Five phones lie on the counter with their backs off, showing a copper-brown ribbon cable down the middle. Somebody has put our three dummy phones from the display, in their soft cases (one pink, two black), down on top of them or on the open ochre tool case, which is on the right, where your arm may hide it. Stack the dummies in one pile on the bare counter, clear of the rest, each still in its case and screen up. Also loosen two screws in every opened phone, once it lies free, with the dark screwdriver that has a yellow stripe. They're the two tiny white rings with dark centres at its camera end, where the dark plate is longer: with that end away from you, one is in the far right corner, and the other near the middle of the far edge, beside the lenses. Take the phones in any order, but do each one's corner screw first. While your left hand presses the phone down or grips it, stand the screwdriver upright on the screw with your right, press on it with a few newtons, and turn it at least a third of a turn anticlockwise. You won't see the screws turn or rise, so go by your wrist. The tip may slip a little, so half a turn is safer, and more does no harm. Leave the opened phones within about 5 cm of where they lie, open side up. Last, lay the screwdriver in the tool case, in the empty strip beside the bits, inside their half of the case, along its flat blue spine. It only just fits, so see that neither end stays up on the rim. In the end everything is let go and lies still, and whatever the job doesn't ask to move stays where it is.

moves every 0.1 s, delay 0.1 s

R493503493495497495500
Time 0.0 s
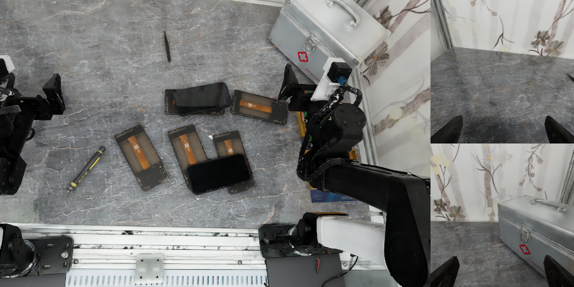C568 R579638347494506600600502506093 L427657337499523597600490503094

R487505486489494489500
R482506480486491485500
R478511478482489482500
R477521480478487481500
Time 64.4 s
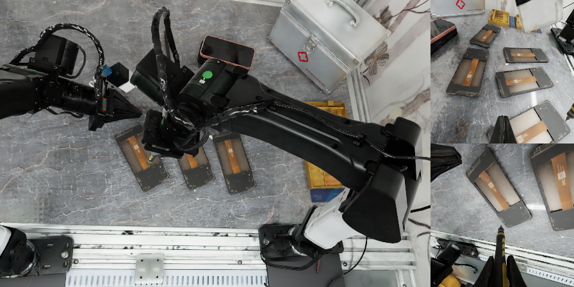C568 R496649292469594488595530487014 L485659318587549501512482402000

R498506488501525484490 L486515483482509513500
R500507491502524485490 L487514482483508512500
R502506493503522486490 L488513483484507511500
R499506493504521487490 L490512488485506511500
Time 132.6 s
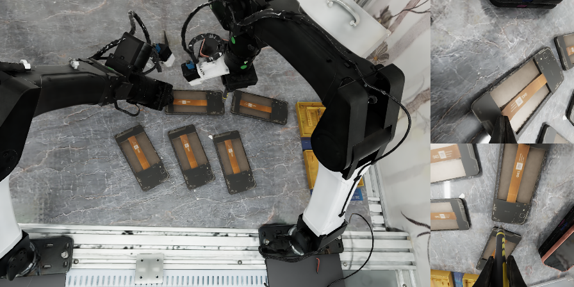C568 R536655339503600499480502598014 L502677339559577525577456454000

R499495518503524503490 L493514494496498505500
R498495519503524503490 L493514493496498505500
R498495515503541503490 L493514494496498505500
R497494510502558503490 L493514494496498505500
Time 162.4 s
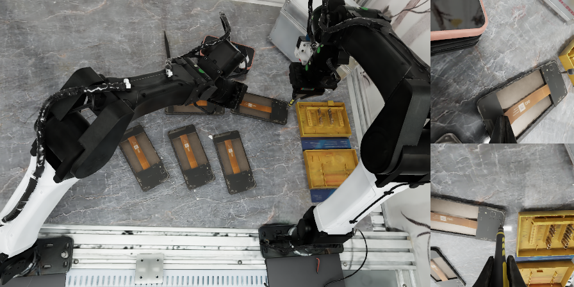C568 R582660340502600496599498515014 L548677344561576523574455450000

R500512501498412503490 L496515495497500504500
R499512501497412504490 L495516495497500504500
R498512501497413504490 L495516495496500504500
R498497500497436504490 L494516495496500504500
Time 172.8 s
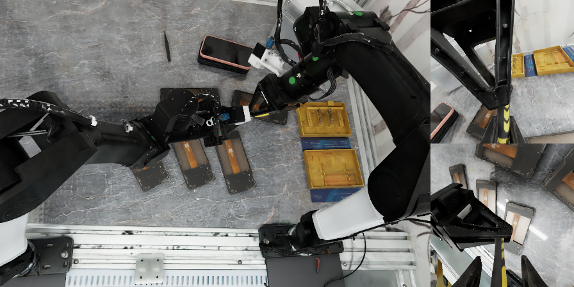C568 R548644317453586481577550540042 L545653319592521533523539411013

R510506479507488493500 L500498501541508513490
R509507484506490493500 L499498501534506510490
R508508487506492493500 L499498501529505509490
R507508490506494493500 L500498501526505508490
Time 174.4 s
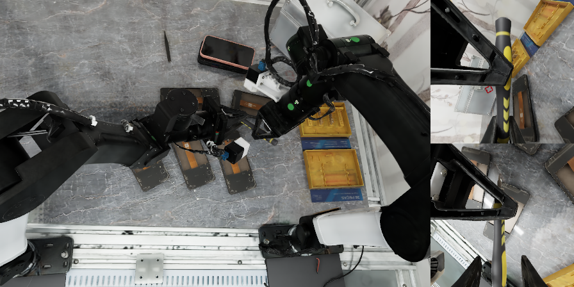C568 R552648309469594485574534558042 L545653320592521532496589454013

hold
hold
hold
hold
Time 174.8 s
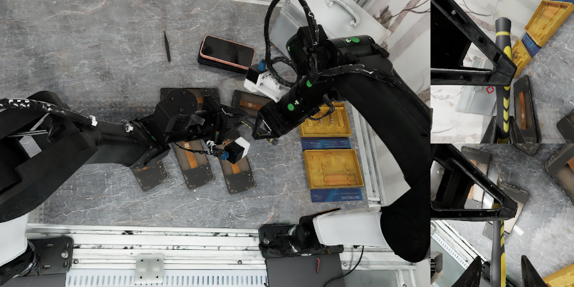C568 R552648308469594485574534558042 L545652320592520532497589454013

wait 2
R501499499
R501499498
R501499498500500500460
R501499499500500500460
R501499499500500500481
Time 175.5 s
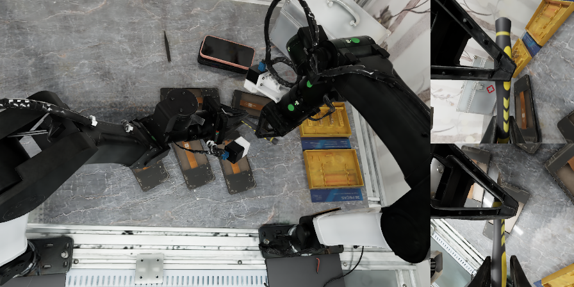C568 R552648308469594485574534558017 L545652320592520533497589455013

R501499499500500500486
R501499499500500500487
R501499499500500500487
L500501499500500501531
L500501499500500501531
L499501499500500501523
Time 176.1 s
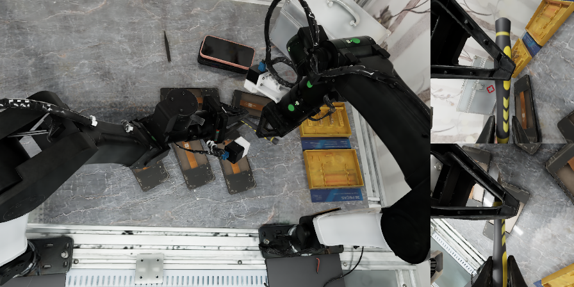C568 R552648308469594485574534559015 L545652320592520533497589455031

hold
hold
hold
L490497497
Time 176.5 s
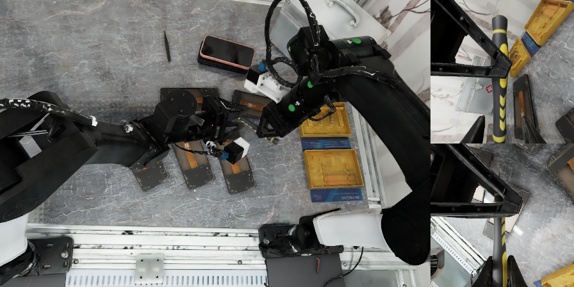C568 R552648308469594485573534559015 L545653320592520533497589454042

L480495494
L468490489
L462477489502501498500
R499500503 L471476490503502497500
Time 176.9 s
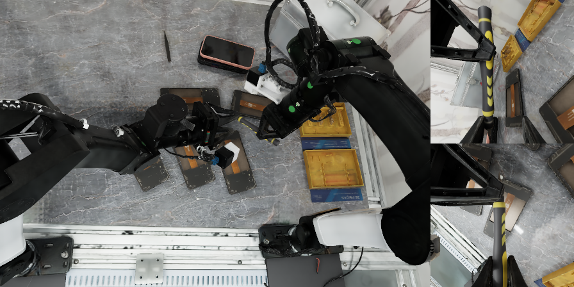C568 R552648307469594484573534559015 L537656317591525534494587452042

R504501505500505498490 L472474489504503496500
R508502506499510496490 L470476487504504496500
R512502507497514494490 L463476484504503497500
R516503508496520492490 L476476489504503496500
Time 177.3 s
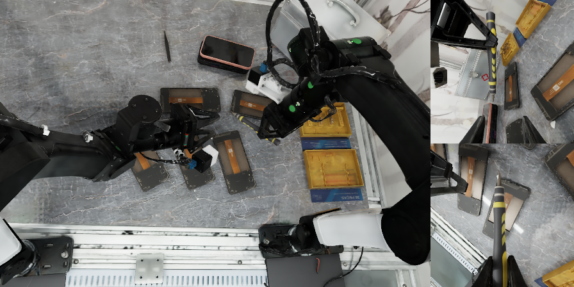C568 R554648308470594484576533556015 L526654314590525535495587451042

R519504509495523490490 L491479493504504496500
R521504510495526489490 L500486496503504497500
R522505510495527489490 L501490497503503498500
R522505510495528489490 L500490498503503498500
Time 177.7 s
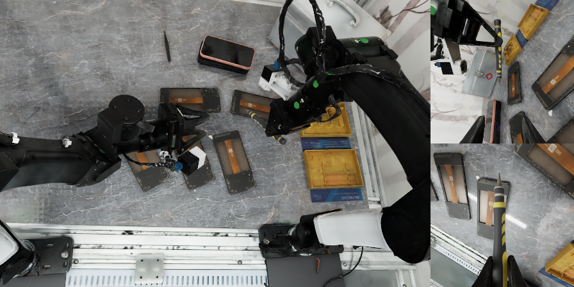C568 R559649310476596487589528537015 L522650312591523534496588452042

R522505511495528489490 L500490498503503498500
R522505511496528489490 L500491498502502498500
R523505512497528489490 L501491499502501498500
R523504513498528489490 L501493499
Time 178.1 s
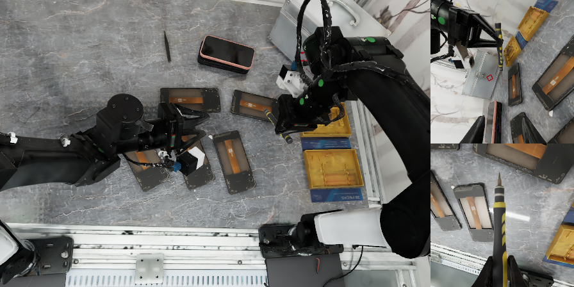C568 R565651311482598488597519512015 L522649312592522533496588453042

R523504513499529488490 L501496500
R523505514499529488490
R523504514500529489490
R524504514501529489490
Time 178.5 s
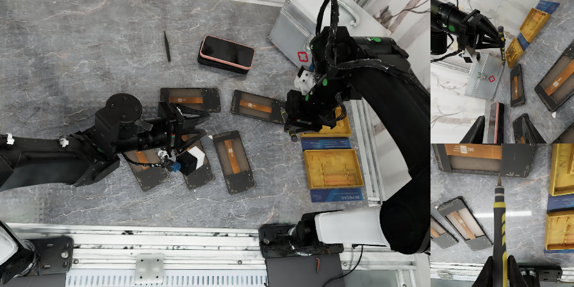C568 R571652313489599490599509485015 L522648311592521533496589454042

R524504515502529489490
R524504515502529489490
R525505514502530489490
R525505514503530489490
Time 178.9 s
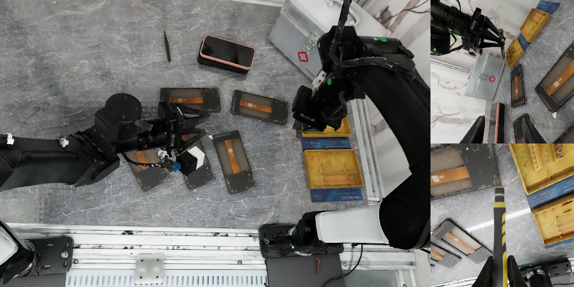C568 R578653315496600492592501460015 L522648311592520533497589454042

R526505514503530488490
R526505514504529488490
R526506514504529489490
R526506514505530489490
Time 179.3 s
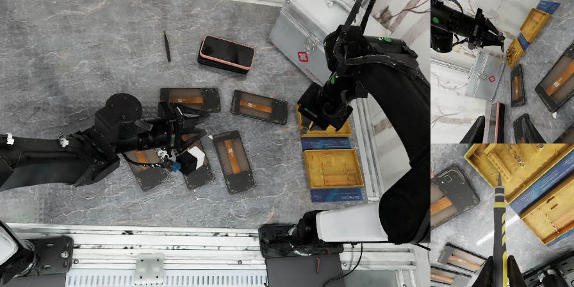C568 R584654318503600494577494437015 L522648311592520533497589454042

R527507513505530489490
R527509512505530489490
R527510512506530489490
R526512511506529489490
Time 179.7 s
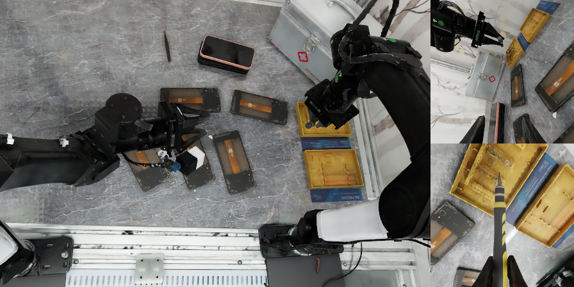C568 R590655321510600498557493418015 L522648311592520533497589454042

R526513511506529489490
R525515511507529489490
R524516512508530488490
R520518511507524490490
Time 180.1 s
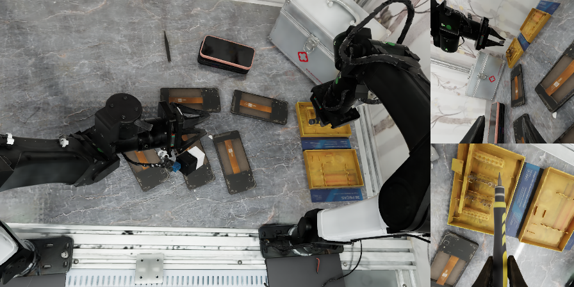C568 R595658323516599500533494406015 L522648311592520533497589454042

R516517511505518492490
R514516509504513493490
R512514508503510494490
R511513506502508494490
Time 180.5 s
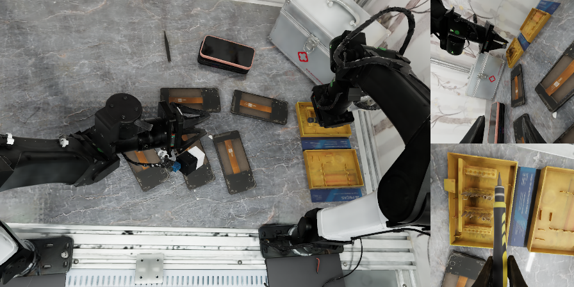C568 R597663325521598501518498402015 L522648311592520533497589454042

R511512506502507494490
R511512505501507494490
R510512505501506495490
R510509504501505495490
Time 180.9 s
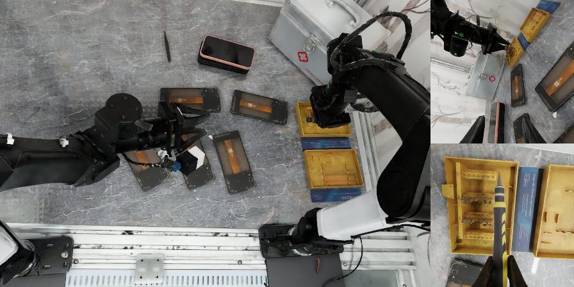C568 R598665327522598502513499401015 L522648312592520533497589454042

R509507502500504495490
R509505501500503495490
R509504501500503495490
R508504500499503496490
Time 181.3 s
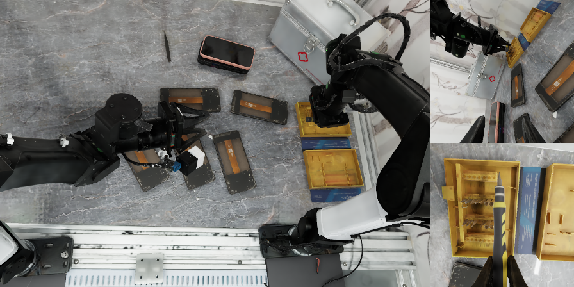C568 R598666327522597503512500401015 L522648312592520533497589454042

R508504500499503496490
R507504500499502496490
R505502500500501497490
R503501500
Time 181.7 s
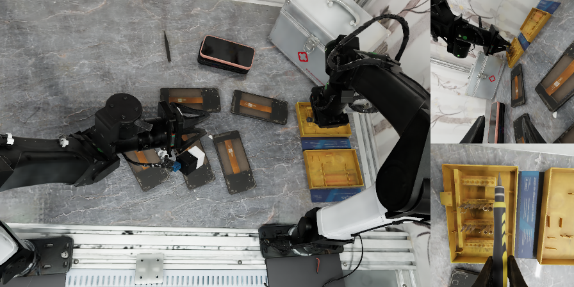C568 R600667327525597502510499400015 L522648312592520533497589454042

hold
hold
hold
hold
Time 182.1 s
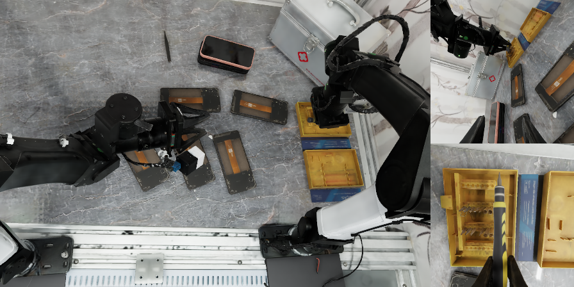C568 R600667327527596502510499400015 L522648312592520533497589454042

R501506500
R503511500500501499490
R503514500
R503513501
R502508502
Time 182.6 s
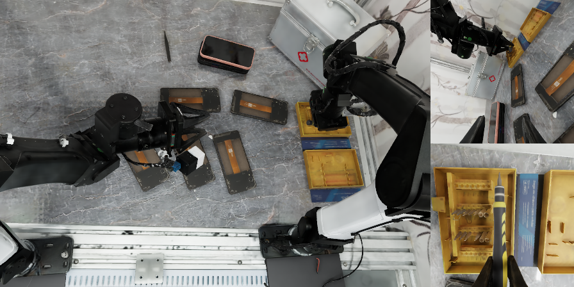C568 R601671327527596501509498400015 L522648312592520533497589454042

R502506503
R501507503
R501509502500500499490
R500510501
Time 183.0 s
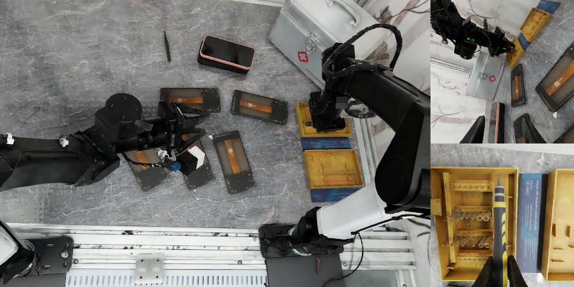C568 R602673327528596502508499400015 L522648312592520533497589454042

R500508501
R500505502
R499502502
R499501502
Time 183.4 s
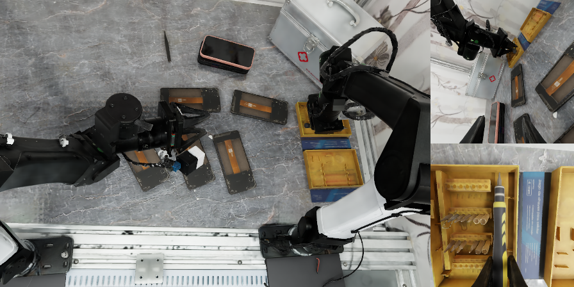C568 R602675327528596501508499400015 L522648312592520533497589454042

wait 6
R501500500
R503501500500499499490
R504501500
R504501500500498499490
R503504499500498498490
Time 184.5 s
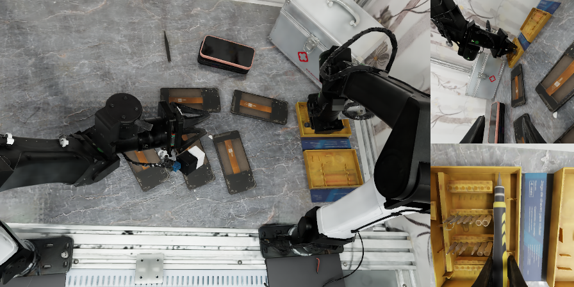C568 R602675328529596502508500400015 L522648312592520533497589454042

R503506499500498497490
R503508499500498496490
R502508501500498496490
R501506502500498496490
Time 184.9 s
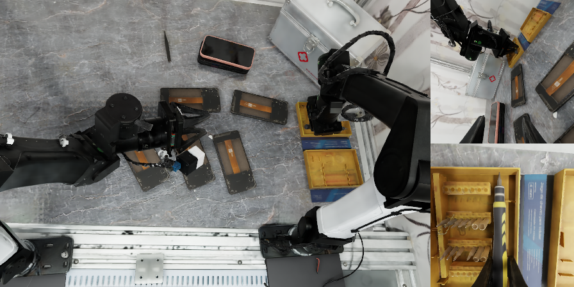C568 R603677327531595502508499400015 L522648312592520533497589454042

R500504502500498496490
R499502502500499496490
R499503501500499496490
R499504500500499496490
